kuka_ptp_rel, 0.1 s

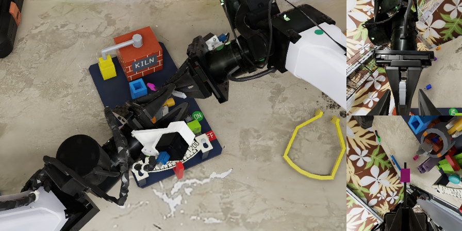R joints 26 107 92 -47 -50 62, 330 4 197, -8 82 -57, -42 -55 -73, 11. L joints -47 89 28 69 -3 47, 294 -4 221, 70 -70 12, -43 -55 -72, 38. Camera 11 17 709, 46 -3 -89, -3 -100 2

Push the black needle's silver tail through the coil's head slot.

R: GRIP(0.0)
L: PTP_REL {A1 0.02, A2 -0.22, A3 0.07, A4 -0.32, A5 0.06, A6 -0.05}
L: GRIP(0.0)
